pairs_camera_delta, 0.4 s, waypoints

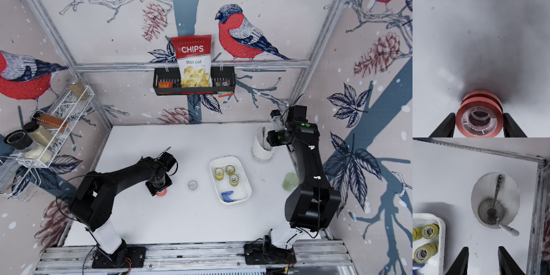R 299 7 836, -12 11 99, 98 -17 14, 32. L -228 251 908, -15 55 82, 79 -44 43, 51. Camera 886, -1 -64 -77

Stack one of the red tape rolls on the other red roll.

R: position x=+0 y=+0 z=+0 rotation rx=-0.1 ry=+0.0 rz=-0.1 grip=-1 | L: position x=+0 y=+0 z=+0 rotation rx=+0.1 ry=-0.1 rz=+0.1 grip=+33
